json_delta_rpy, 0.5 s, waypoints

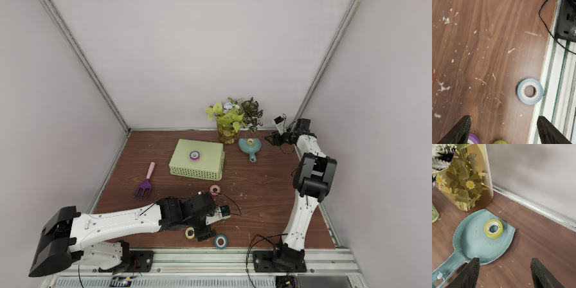R 582 -370 123, 64 55 -54, 60 -79 -9, 57. L 117 -40 104, 9 -47 -88, -97 -23 2, 74. Camera -53 -65 796, 65 1 -76, 0 -100 -1

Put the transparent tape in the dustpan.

{"right": {"position": {"x": -60.0, "y": -10.1, "z": 15.0}, "rotation": {"roll": -5.1, "pitch": -1.2, "yaw": -0.7}}, "left": {"position": {"x": -49.9, "y": -26.1, "z": -16.0}, "rotation": {"roll": -1.9, "pitch": -1.4, "yaw": -2.9}, "grip": 0.77}}
